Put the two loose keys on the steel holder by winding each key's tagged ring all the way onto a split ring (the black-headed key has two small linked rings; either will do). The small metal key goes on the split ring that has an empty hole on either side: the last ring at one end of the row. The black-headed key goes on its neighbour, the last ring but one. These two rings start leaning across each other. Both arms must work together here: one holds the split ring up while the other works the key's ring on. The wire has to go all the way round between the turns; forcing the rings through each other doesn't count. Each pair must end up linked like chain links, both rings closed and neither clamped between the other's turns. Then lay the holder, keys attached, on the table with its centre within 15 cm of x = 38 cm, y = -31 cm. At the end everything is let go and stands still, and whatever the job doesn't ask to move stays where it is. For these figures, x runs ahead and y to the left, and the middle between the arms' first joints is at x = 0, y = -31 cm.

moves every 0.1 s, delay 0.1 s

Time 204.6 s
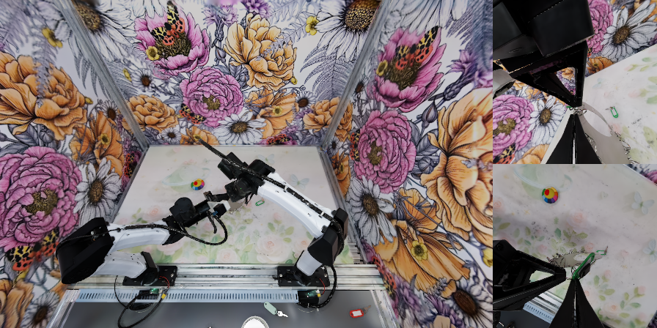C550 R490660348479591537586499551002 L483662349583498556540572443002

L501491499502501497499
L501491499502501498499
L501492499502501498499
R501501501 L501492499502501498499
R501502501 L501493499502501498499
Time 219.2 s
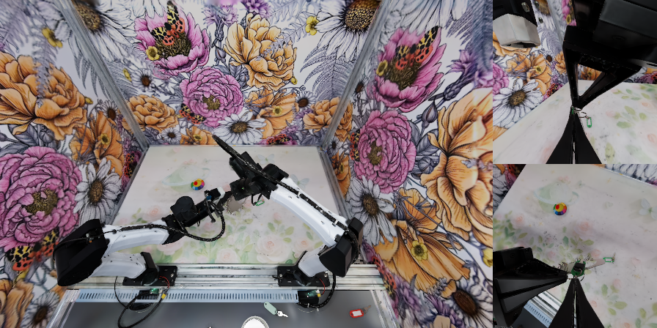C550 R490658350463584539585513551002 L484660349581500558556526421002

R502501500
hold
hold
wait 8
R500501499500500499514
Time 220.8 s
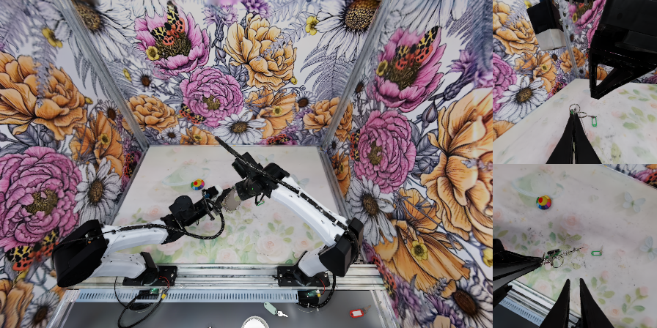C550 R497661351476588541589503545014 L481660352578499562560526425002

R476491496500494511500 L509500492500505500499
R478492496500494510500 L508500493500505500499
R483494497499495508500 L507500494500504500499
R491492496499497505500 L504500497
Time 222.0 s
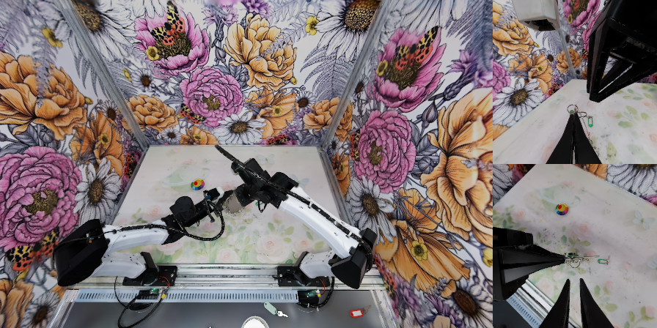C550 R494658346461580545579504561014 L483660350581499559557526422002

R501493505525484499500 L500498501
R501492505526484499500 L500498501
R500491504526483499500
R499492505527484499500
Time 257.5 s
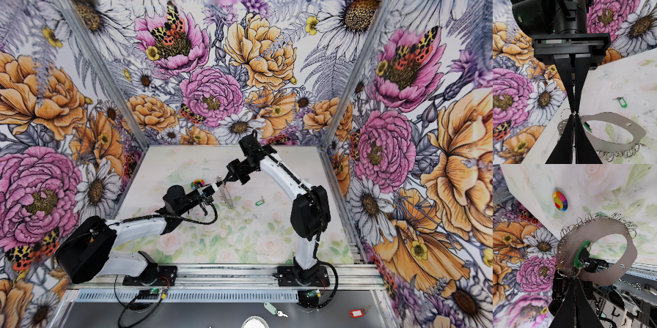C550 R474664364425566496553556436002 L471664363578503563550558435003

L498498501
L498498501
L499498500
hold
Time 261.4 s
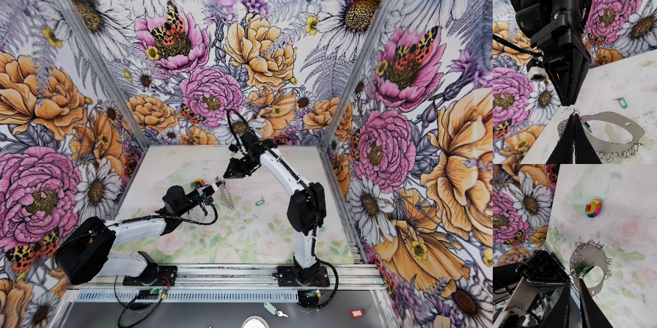C550 R476663368426567494561571536013 L471664363577503563551557436002

R501502505
R501502505
R500502504
R500502503
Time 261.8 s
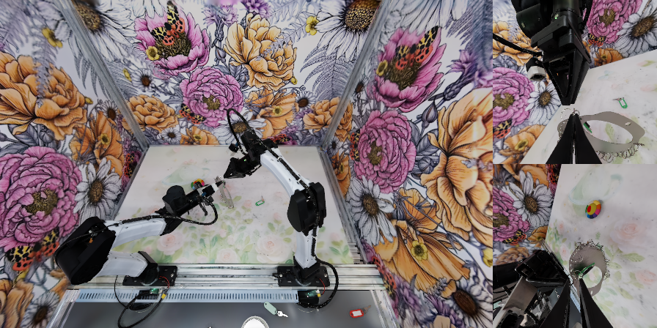C550 R476663369426567495561570537013 L471664363577503563551557436002

R499502501
R500503500
R500503500
R500503499
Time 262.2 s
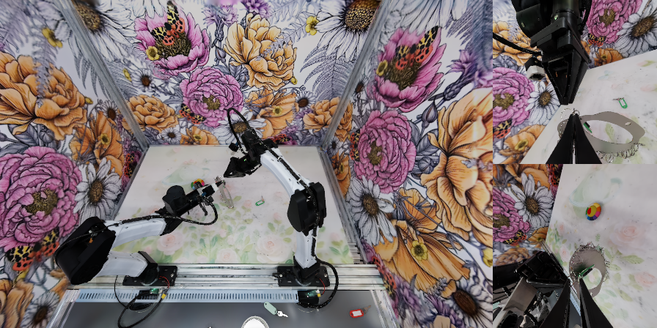C550 R476663369425566496560570538013 L471664363577503563551557436002

hold
hold
hold
hold
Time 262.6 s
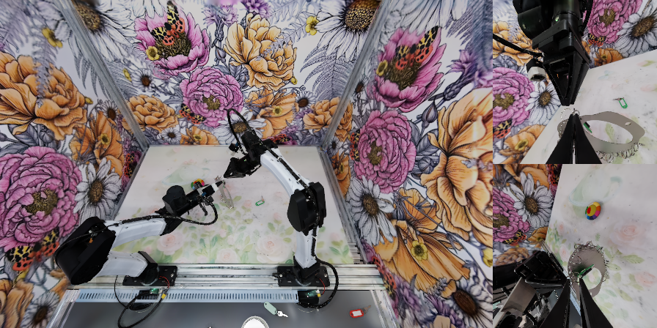C550 R476663369425566495560570537013 L471664363577503563551557436002

hold
R497503500
R494506500
R493507500
R492507499
R494503500
R495501499
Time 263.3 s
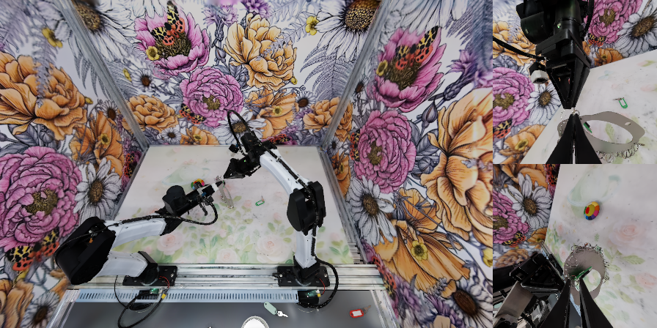C550 R476666370425566496561571536013 L471664363577503563551557436002

R495498498496503499500
R495497498491507499500
R494494497486512498500
R493490497483515498500
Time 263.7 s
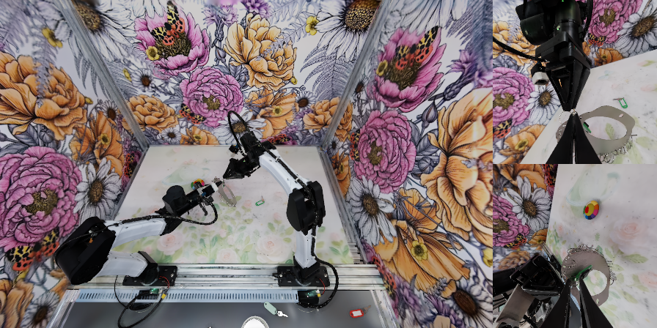C550 R475666370425566495562572530013 L471664363577503563551557436002

R492487499482517498500
R493486501481518498500
R494489502480519498500
R494492502479519497500
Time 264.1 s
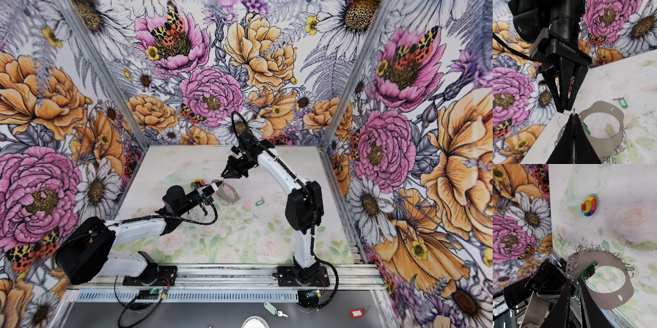C550 R473664370425566495565575507013 L471664363577503563551557436002

R494494503479519497500
R493494504479519497500
R493495504480518497500
R493495503482517497500
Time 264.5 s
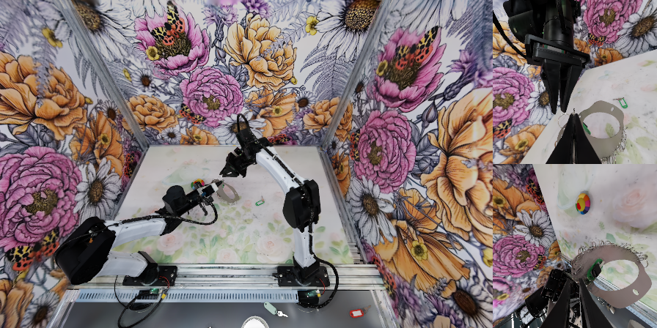C550 R471663371425565495565573479013 L471664363577503563551557436002

R494496503485514498500
R495497503487512498500
R496496502492508498500
R497496501496505498500
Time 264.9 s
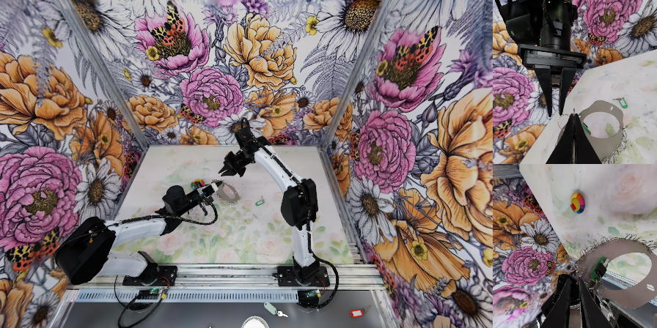C550 R470663373425565495561568459013 L471664363577503563551557436002

R498495499499503498500
R498495499
R498494499
R498494499
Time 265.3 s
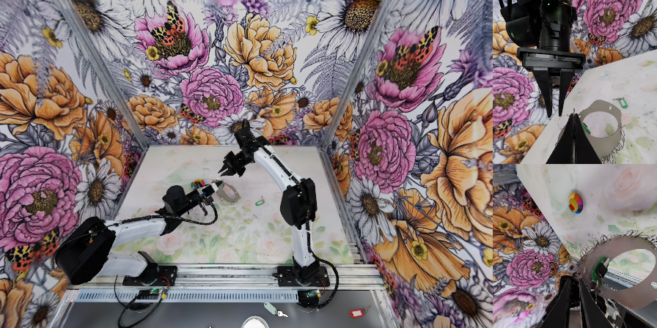C550 R470663373425566494560566455013 L471664363577503563551557436002

R499495500
hold
hold
hold
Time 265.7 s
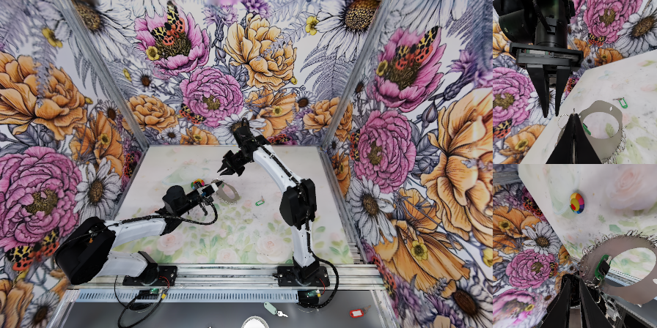C550 R469661373425566496561566455013 L471664363577503563551557436002

hold
hold
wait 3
R512493501500500499500 L499501500
R524485502500500498500 L497501500
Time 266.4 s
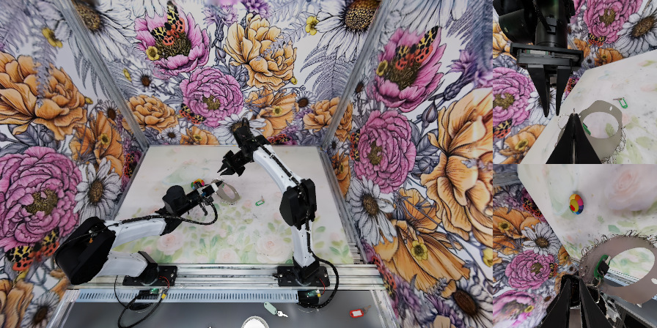C550 R469661373426567496561565455013 L471664363577503563551557436002

R534491501501499493500 L493500501
R542503502500499489500 L489500500500499500499
R544521499499499483500 L485502500500498500499
R544531498498498480500 L483506498
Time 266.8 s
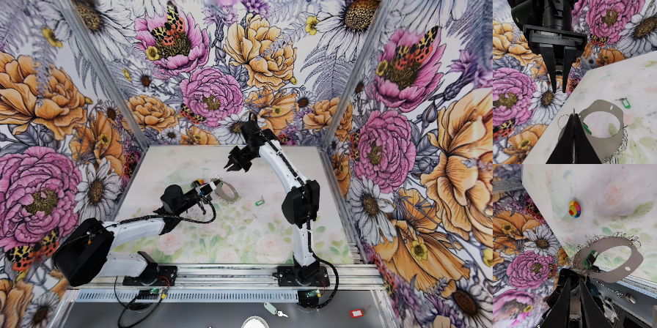C550 R478657374429571498564563456013 L468662364576501564552558437002

R533527497499498484500 L487512498497499501499
R534528499499498483500 L486514497496499502499
R537529500500498482500 L485514497496499502499
R535528499499498483500 L485515497496499502499
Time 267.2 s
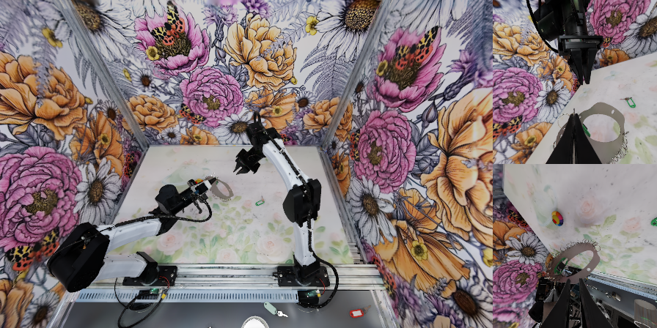C550 R487663374441581498573552457013 L464660365575498566554558440002

R539532499499499482500 L483517497495498502499
R542534498499499480500 L483520497494498503499
R537531497498499482500 L484519497494499503499
R538528496500499482500 L482519497494498502499
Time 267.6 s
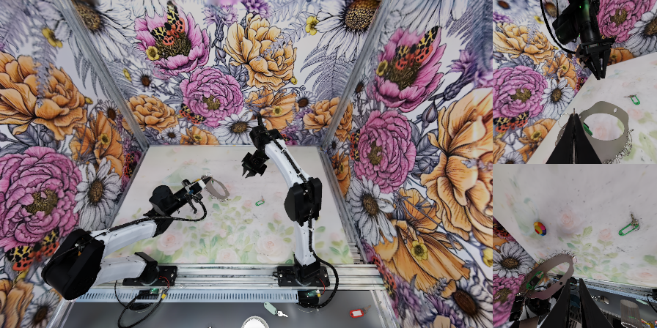C550 R497671375455589497581539457013 L458659365573497568557559442002

R539529495501499481500 L481520497494498502499
R532524494500499484500 L485522497493499503499
R532520494503499484500 L485520497493499503499
R532519494505499483500 L484520497494499502499
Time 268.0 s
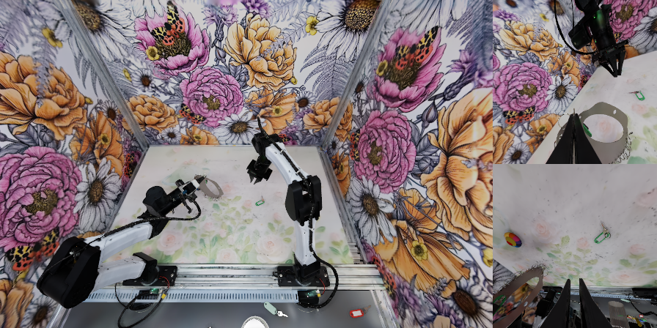C550 R506681374471595494587524456013 L452659365571497571559559444002

R528516493504499486500 L487520497494500502499
R529518493504499485500 L487522497493500502499
R529520494505499484500 L488520497493500502499
R527518493504499486500 L489519497493500502499
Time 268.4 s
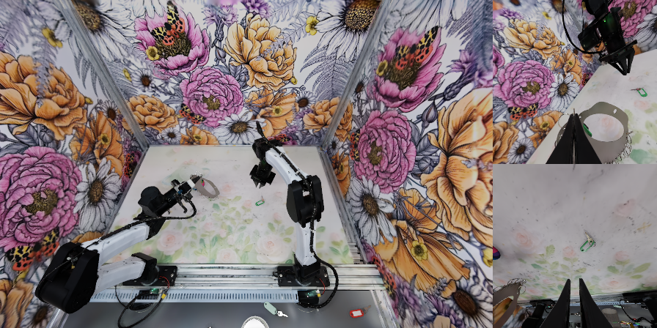C550 R513689372484599495589512457013 L447659366569497572560559446002

R522521495504499488500 L491520497493500502499
R517521498505499491500 L493521497493500502499
R515521497504499492500 L493522497493500502499
R512513498504499494500 L495522497493500501499
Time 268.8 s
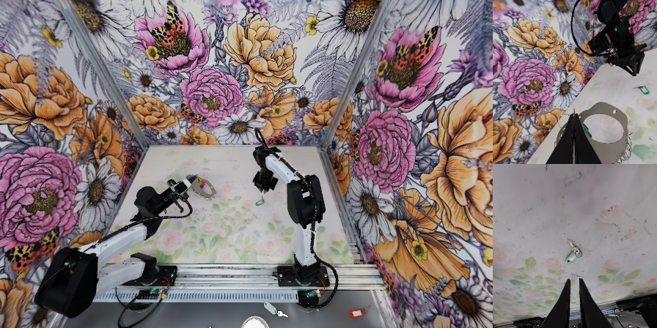C550 R519699370496600495590502457013 L444658366568497573560559447002

R508509500505499496500 L497521498493500501499
R506509500504499498500 L499520498493500501499
R505509497502499498500 L498519498493500501499
R504507497 L498519498493500501499
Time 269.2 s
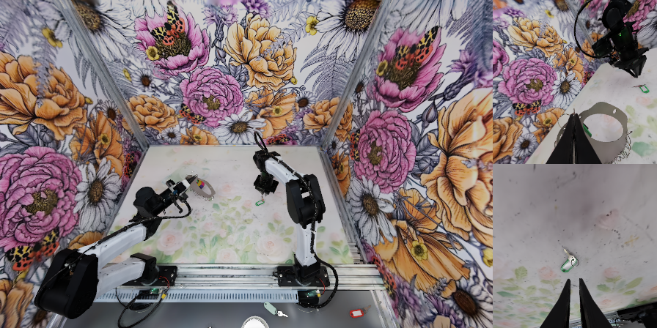C550 R520704371499600497590500457013 L443659366568497573560559446002

R505507497 L498519498493500501499
R505508495 L498519498493500501499
R505509494 L498519498493500501499
R505510495 L498517499494500501499
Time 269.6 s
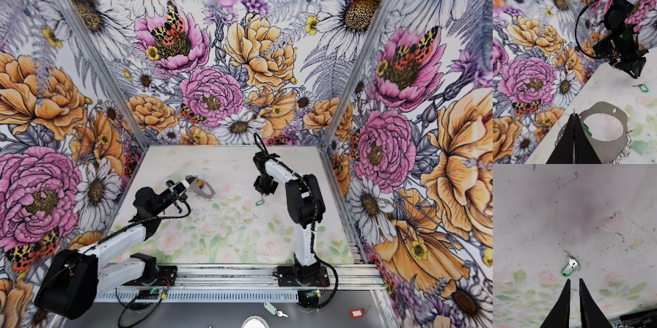C550 R520706371498600499590501457013 L443660366568498573560559446002

R505508494 L499511499496500501499
R505506494 L500506500
R506505493 L500503500
R506504493
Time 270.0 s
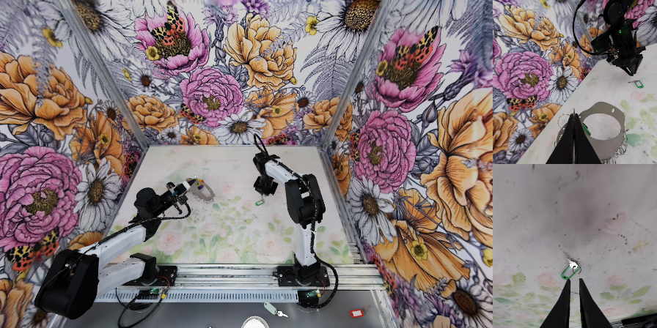C550 R520707372498600500590502457013 L442663365568502573559557443002

R506504493
R506503493
R505502494
R503500495
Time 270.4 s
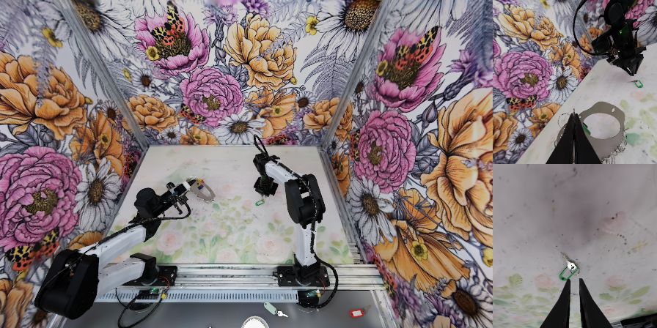C550 R521708371499600499590500457013 L442664365568502573559557443002

R502499497
R501498498
R500497499
R500497499
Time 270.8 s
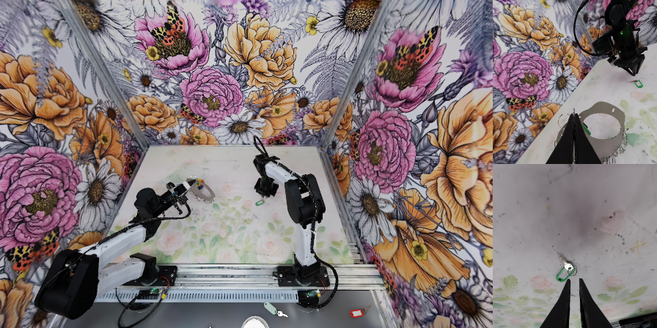C550 R522709370500600498591499458013 L442664365568502573559557443002

R500497499
R500497499
R500497500
R499498500
hold
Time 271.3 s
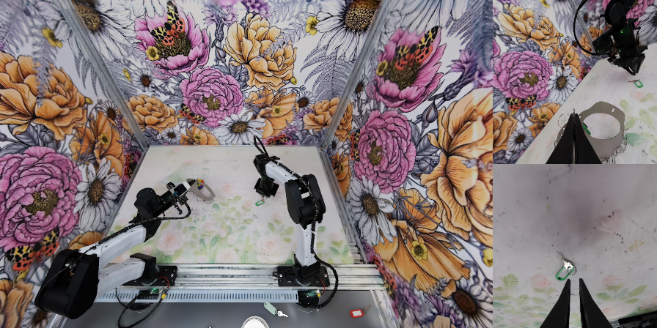C550 R522708370500600498591499458013 L442664365568503573559557443002

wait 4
R499501500499494497500
R497502500497487494500
R496502500496482490500
R496504502495479489500
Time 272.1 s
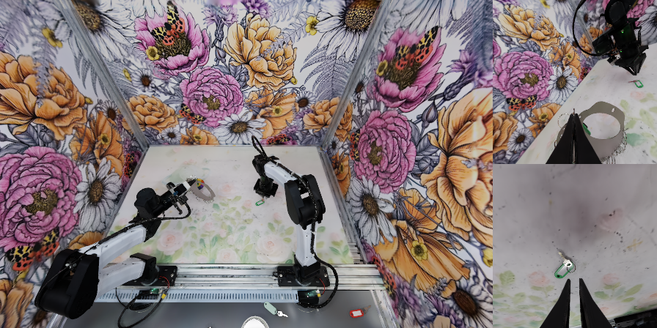C550 R521707369503600498593496464013 L442664365568502573559557443002

R498509501493478487500
R500512499491477485500
R501511499491476484500
R500510500492476485500
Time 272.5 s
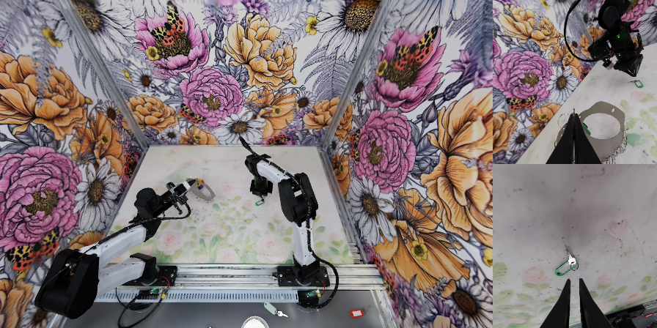C550 R519707370514599496598485486013 L442664365568502573559557443002

R502509499492477485500
R502509500492477485500
R502509500492478485500
R501509500492477485500
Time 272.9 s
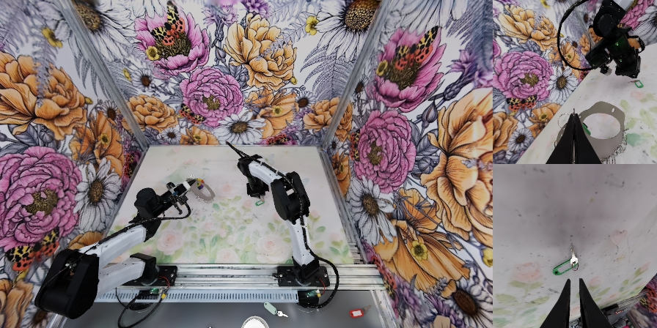C550 R517708370527596496596473509013 L442664365568502573559557443002

R501509500491477484500
R501509500491476484500
R502509500491476484500
R502509500491477484500
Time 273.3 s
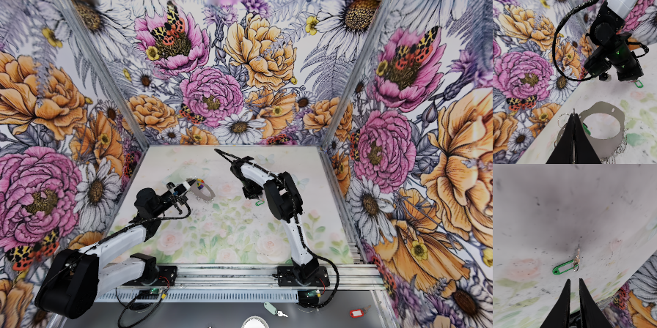C550 R515709369541591499586462536013 L442664365568502573559557443002

R505511501493482486500
R507513502494487489500
R509515502495490491500
R508516501496493492500
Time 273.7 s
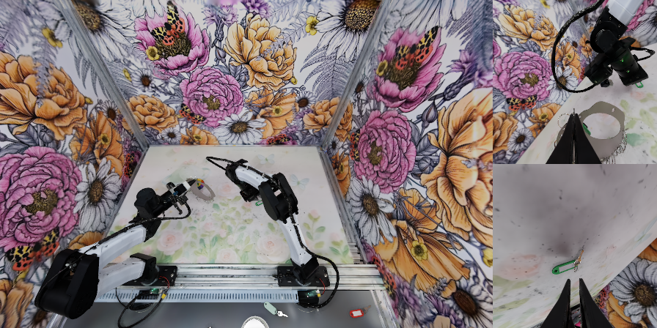C550 R515709370548588502576457549013 L442664365568502573559557443002

R507516500496496494500
R506515500497498495500
R505514500497499496500
R504514499497499496500
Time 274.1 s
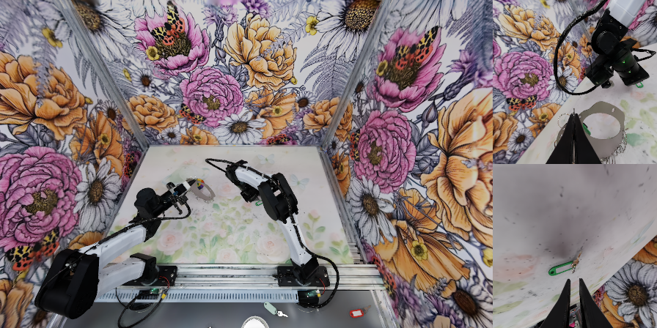C550 R516709370550587504573456553013 L442664365568502573559557443002

R504513500497499496500
R503512499497500497500
R502507500
hold
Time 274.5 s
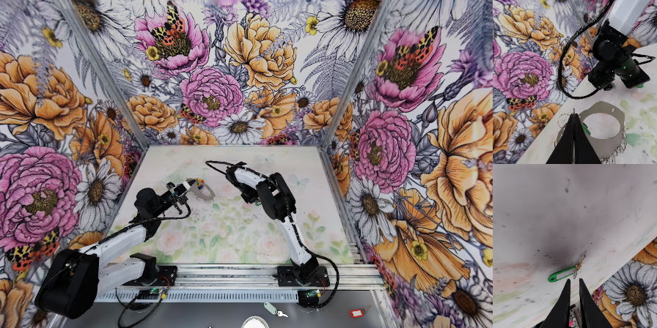C550 R517713369553585502571455554013 L442664365568502573559557443002

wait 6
R501500501
R502501500
R504503500
R505505500
R506506500
R507507499
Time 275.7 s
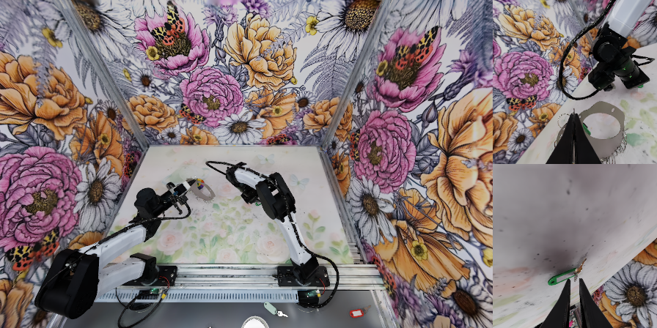C550 R517713370553585502571455555013 L442664365568502573559557443002

R505505499
R504503499
R503502500
R503502499
